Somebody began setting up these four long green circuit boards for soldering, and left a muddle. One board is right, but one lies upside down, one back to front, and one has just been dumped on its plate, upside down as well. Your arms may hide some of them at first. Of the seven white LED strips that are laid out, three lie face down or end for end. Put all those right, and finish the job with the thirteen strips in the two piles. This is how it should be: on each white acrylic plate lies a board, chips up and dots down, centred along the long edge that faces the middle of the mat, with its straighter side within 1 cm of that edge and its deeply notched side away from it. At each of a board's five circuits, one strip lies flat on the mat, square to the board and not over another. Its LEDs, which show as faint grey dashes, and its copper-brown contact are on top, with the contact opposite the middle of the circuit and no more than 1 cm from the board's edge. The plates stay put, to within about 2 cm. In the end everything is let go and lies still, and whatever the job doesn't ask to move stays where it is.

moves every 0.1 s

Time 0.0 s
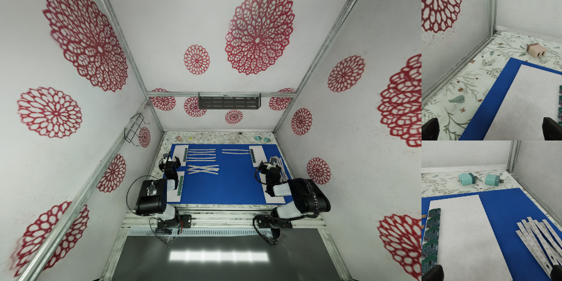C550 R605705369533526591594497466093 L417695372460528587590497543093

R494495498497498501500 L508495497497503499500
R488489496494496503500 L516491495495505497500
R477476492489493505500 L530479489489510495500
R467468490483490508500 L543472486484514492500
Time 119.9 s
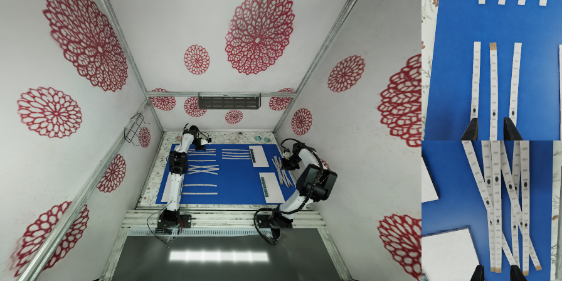C550 R627707351502600506597499476023 L484706401553584508505506400023

R501508494495499500500
R502508494495499500500
R502508494495499500500
R501507495496499500500
R501504497497499500500
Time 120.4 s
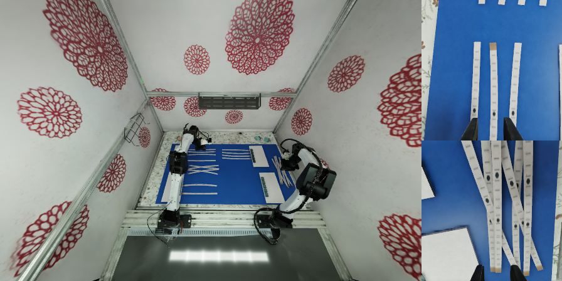C550 R627708350501600503597499476023 L484706401553584508505506400023

R501501498
hold
hold
hold
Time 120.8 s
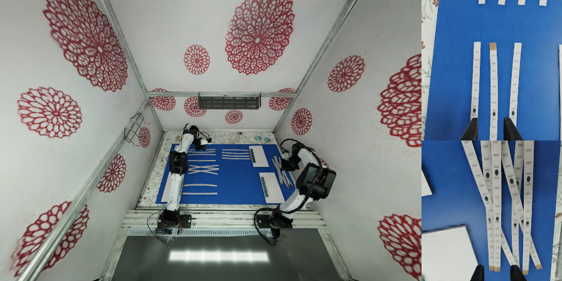C550 R627709349502600501597499477023 L484706401553584508505506400023

hold
R500504505500499500500 L502501500
R499507510 L505503501
R501515518500498500500 L511508500
R504520525501498500500 L516512501
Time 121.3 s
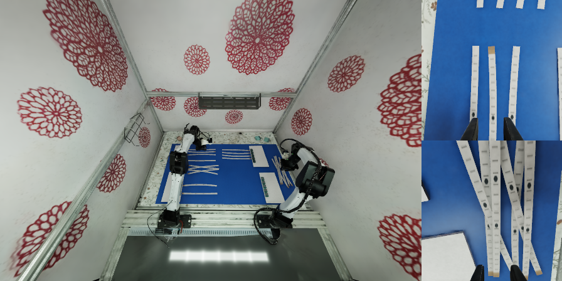C550 R628711351501600500597499477023 L486706401553584508504507400023

R505524529503497499500 L517517502
R505525529504497499500 L516523502
R503522522505498498500 L509527502497497501500
R502519518505498498500 L504530503496497502500
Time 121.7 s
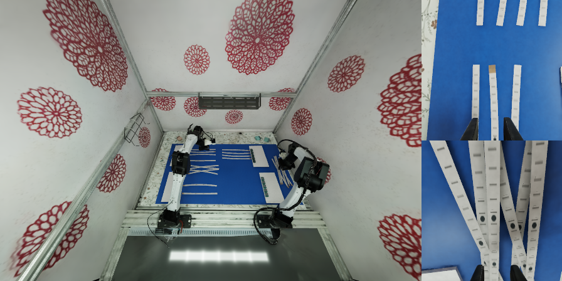C550 R630719357501600500598499479023 L492707401554583509503509400023

R500514511504499498500 L499532504495497503500
R498514505 L497532504495497503500
R496514500500499500500 L497526503496497503500
R495513498 L497521501496498503500
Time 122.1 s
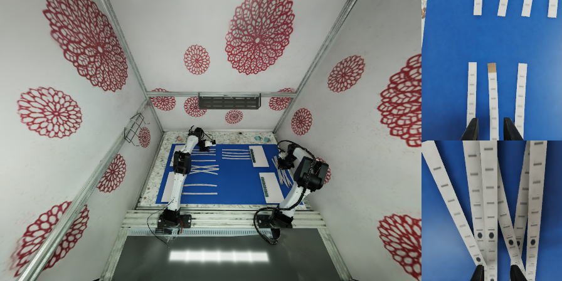C550 R631721359502600503598499479023 L492713402554584507504506400023

R495510499 L497517500497498502500
R495508498 L497518499496498502500
R495507499 L496520496495498503500
R495507499 L496521495495498503500
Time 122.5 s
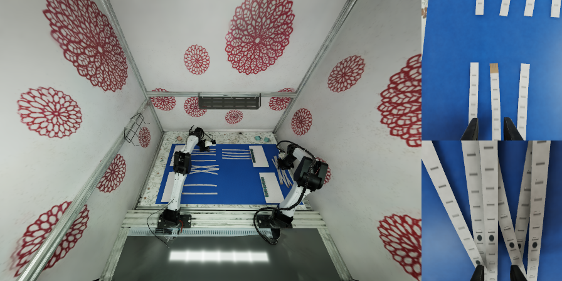C550 R631722359502600503598499479023 L493713403554584507504506400023

R495506499 L496521495495498503500
R495506499 L496521495495498503500
R496505499 L496521495495498503500
R498503499 L496521495495498503500
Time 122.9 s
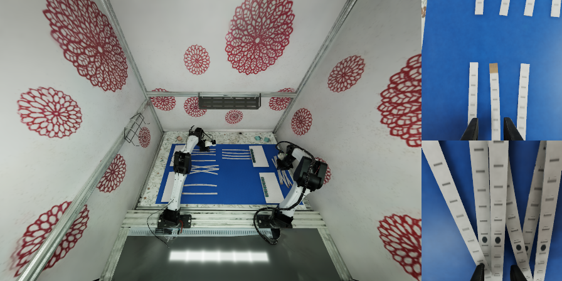C550 R630724359502600502598499480023 L493714403554584507504506400023

L496521495495498503500
L496521495495498503500
L496519496496499502500
L497514497497499502500
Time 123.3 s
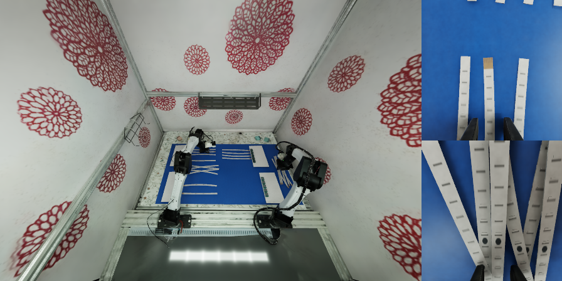C550 R630724359502600502598499480023 L492717401552585505505502400023

L499506500
hold
hold
hold
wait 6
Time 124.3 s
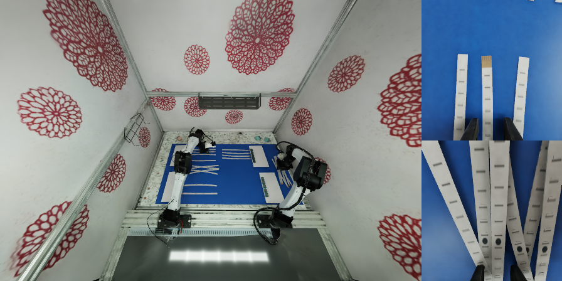C550 R630724359502600502598499480023 L492719401551586504506501400023

hold
hold
hold
hold
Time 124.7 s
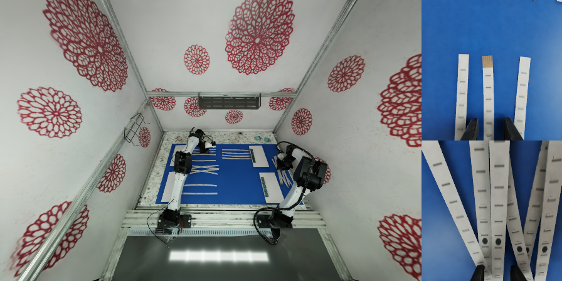C550 R630724359502600502598499480023 L492719401551586504506501400023

R500500500499500500490 L499501500500500499490
R500500500499500500490 L500501500500500499490
R501500500499500500488 L500501500500500499488
R503500500500501499494 L499501499500500500494
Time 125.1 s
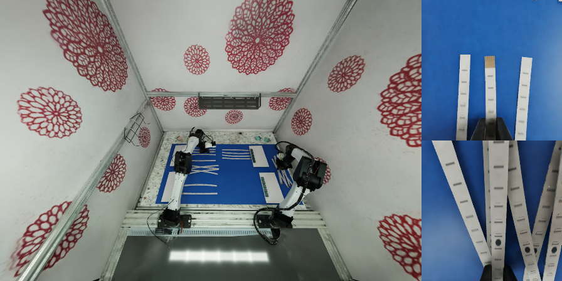C550 R628724359500600502598500481009 L492719402551586505506502400009

R503496501 L500496499501500499500
R504491501 L502491499502500498500
R504481502 L504480500505500497500
R504471503 L507469501507500496500
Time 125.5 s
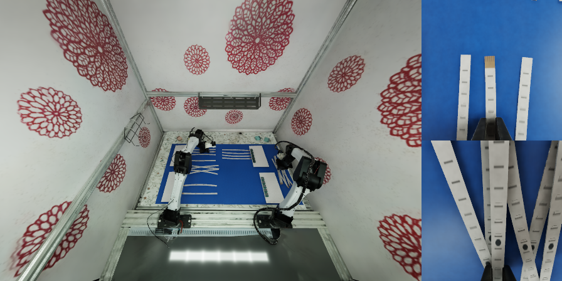C550 R628723359501600501598499481008 L492719402551586506506503400008

R491466507501494500500 L508465502508500496500
R477466508501487501500 L509460502508500496500
R451471510500473501500 L509461502507500496500
R429472515501461501500 L508461502507500496500
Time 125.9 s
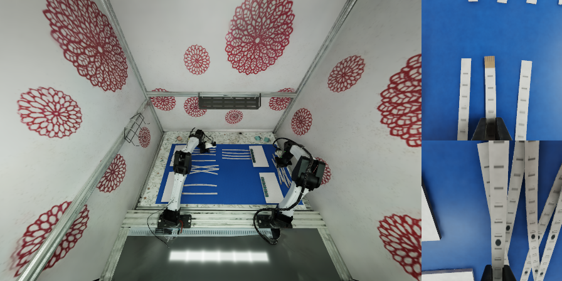C550 R622717361502600499600498495008 L493718402552585508506506400008

R417474519503453501500 L506462502506500496500
R416477519503451502500 L505463502506500496500
R419480519503451502500 L504463502506500496500
R419482520503451502500 L505464502505500496500
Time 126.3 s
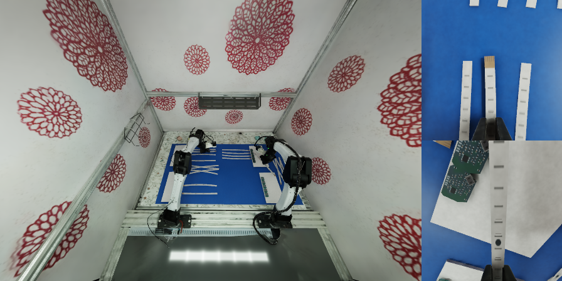C550 R597713366503600501589497545008 L493716402552585509506507400008

R418487519502450503500 L504466502505500496500
R417494517500450502500 L504474501504500497500
R418499514498450502500 L504484499502501497500
R418500513497449502500 L503495498
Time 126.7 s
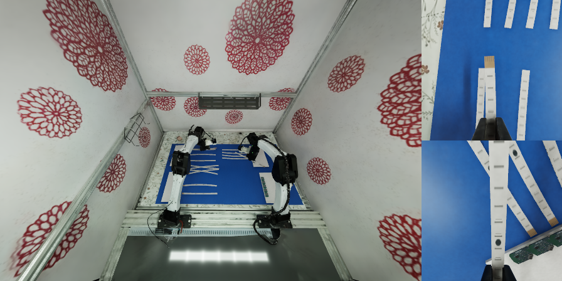C550 R571712374502600505555495584008 L494708403554583514506513401008

R424502512497453502500 L502503498
R431504509497456502500 L501506498
R456511502496468502500 L500506498
R477515497496479502500 L500506499
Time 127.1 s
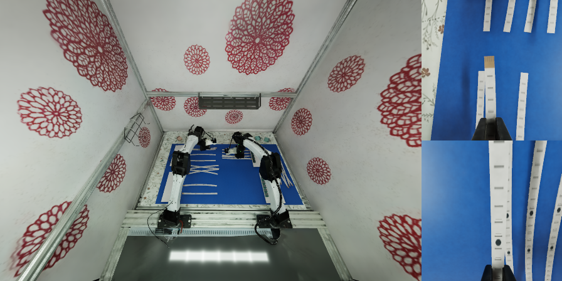C550 R552714379501600505516495599008 L494707403555582514506512401008

R495517494496489502500 L500506499
R505518498497495502500 L500506499
R507518499498498503500 L500506499
R505515501499499503500 L500506500
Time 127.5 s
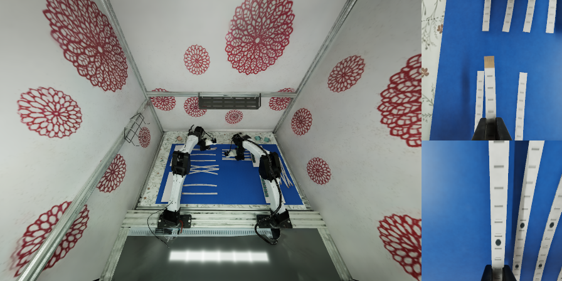C550 R554719378501600502510498599008 L494707402555582513506512401008

R502511501500499503500 L500506500
R499506501500499504500 L500506500
R497503501500499504500 L500505500
R497500501500499503500 L500503500
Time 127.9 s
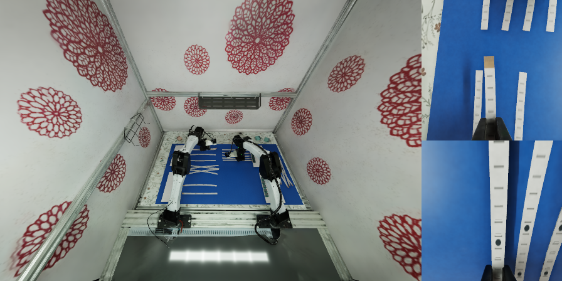C550 R555722378501600502510497599008 L494709402555582513506511401008

R497499500500499503500
R496499499499499503500
R497499499499499503500
R497499499499500503500
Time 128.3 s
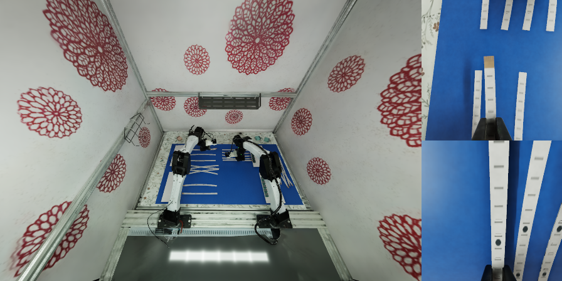C550 R555722379500600502509498600008 L494709402555583512506511401008

R497499499
R498499499
hold
hold
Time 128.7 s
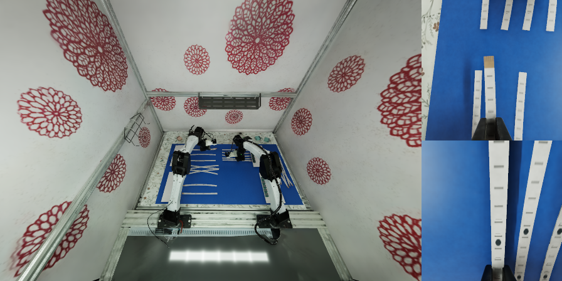C550 R554722378499600502509498600008 L494709402555583512506511401008

hold
hold
hold
R500499500500500500515 L497496499496491501500
R500499500500500500515 L494493497492483502500
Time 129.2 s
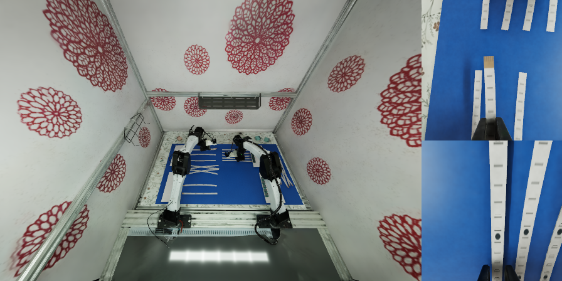C550 R554722378498600502509498600013 L494709402555583512506510401008

R500499500500500500510 L487485494483464505500
L480476491476449507500
R500495500 L475468488473435508500
R500490501 L472460489475427509500
